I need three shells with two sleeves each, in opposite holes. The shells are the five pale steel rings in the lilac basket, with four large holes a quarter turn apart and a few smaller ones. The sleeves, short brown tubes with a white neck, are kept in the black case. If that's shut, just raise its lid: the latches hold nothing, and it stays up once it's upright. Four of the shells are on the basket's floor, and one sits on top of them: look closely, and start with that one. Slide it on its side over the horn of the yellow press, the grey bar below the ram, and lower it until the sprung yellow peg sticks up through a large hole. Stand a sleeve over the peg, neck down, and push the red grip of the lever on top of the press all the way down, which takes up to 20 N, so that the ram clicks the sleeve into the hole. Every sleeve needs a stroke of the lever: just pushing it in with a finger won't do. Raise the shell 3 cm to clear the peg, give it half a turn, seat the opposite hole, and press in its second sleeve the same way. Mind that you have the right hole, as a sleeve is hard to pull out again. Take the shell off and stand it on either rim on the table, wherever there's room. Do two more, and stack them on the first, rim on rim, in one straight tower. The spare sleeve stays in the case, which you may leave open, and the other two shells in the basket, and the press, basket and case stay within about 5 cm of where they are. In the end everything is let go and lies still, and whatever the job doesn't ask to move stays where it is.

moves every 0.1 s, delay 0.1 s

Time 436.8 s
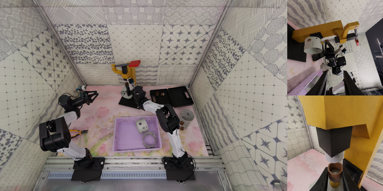C551 R462665417442501582582500558027 L413654384583494556506402481032

hold
R499503500
R499502500
R499502500
R499502500
R499502500
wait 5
R498500499
R497501499
R497500499
hold
hold
hold
R498500500
R497501499500499501490
R497501499
R497501499
R497501499
R497501499
R498501500
R498501500
R498501500
R498501500
R498501500
R498501500
hold
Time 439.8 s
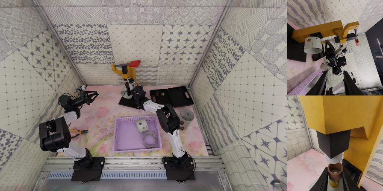C551 R462665416442501581581500558027 L413654384583494556506402481032

hold
R499502501
R499503501
R499502501
hold
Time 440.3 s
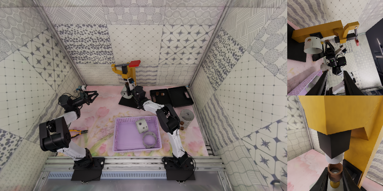C551 R462665416442501581581500558027 L413654384583494556506402481032

hold
R500498500
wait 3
R500501499
R500503499499500499490
R500506499
R500509499498500498490
R500512499498500498490
R500513499498500498490
R500513499498500498490
R500512500498500498490
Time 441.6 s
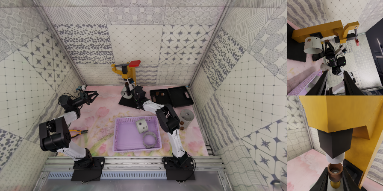C551 R461665416442501581581500558027 L413654384583494556506402481032

R501511499498500498490
R501510499
R501510499
R501510499
R501508500
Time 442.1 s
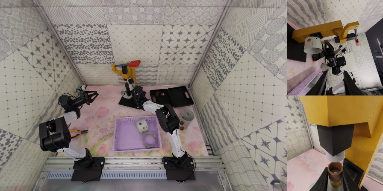C551 R461667416442502581581500558027 L413654384583494556506402481032

R500506500
R500503500
hold
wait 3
R500501500499500500522
R500501500499500500522
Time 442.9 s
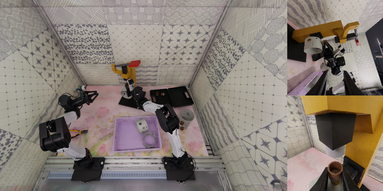C551 R461668416442503581581500558028 L413654384583494556506402481032

R501501500500500500520
hold
hold
hold
R504497494499500500500
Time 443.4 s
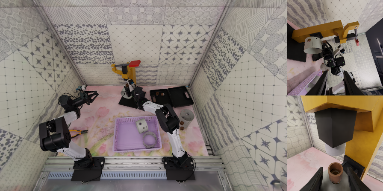C551 R461669416442504581581500558048 L413654384583494556506402481032

R508496488499500499500
R515492475497502498500
R519487465495504496500
R516483468496504497500
R502467461499498499500
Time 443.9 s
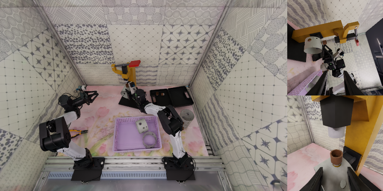C551 R465672409443510581582500558048 L413654384583494556506402481032

R492454455502493502500
R493440450503485504460
R497427450505479507460
R517421462506475509471
R532424471506473510494
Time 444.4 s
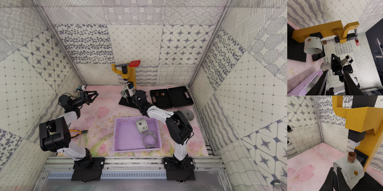C551 R462657392432509572573501569003 L413654384583494556506402481032

R545430480505474510500
R546434480504473510500
R541433480502475509500
R539426483502477509500
R537419493503482509500
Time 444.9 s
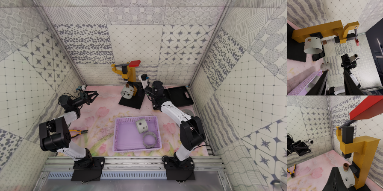C551 R480635390415497553553505585000 L413654384583494556506402481032

R537418501502486508500
R530423510500489507500
R524435521497491506500
R515455533495495503500
R510467541495500502500
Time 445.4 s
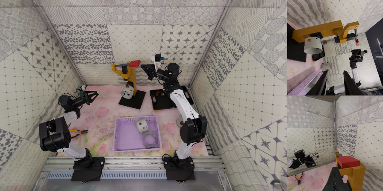C551 R493602396411483541542501591000 L413654384583494556506402481032

R496480537497502501500
R485488531498502501500
R475498520499501499500
R468504512501499498500
R469517502502496495500
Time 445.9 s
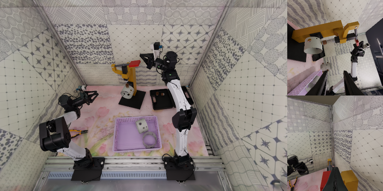C551 R489595410411481540541501591000 L413654384583494556506402481032

R476525497504495492500
R489535498502496491500
R496542499499496489500
R498548498496496489500
R497557500493495488500
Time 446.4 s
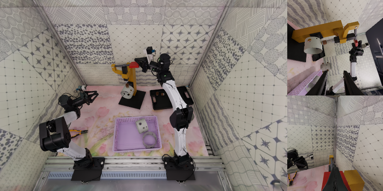C551 R483604410408486536537493593000 L413654384583494556506402481032

R496566501490495487500
R494567501489494487500
R494572504488496487500
R494576506488497487500
R494567505489498490500
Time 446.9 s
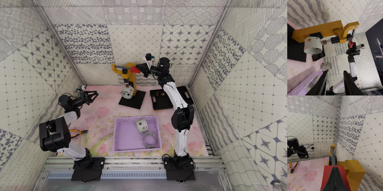C551 R484617409406495533533489594000 L413654384583494556506402481032

R494565504487499490500
R496562503486500491500
R497558502486500491500
R498554502486501492500
R499549501486501492500
